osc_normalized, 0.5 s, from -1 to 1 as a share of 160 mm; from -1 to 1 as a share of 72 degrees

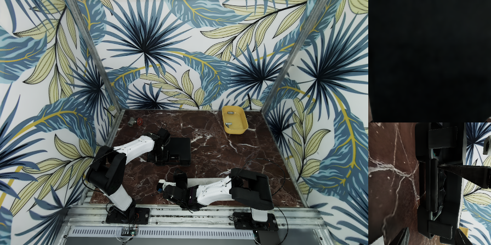R 192 77 71, 86 25 -45, 46 2 89, 47. L 273 186 55, 10 0 -99, 2 -100 0, 74. Camera -145 32 870, 66 2 -75, 4 -100 1

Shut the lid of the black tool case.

[-0.001, 0.003, -0.001, 0.007, 0.004, -0.001, -0.02, 0.000, 0.000, 0.000, 0.000, 0.000, 0.000, -0.51]
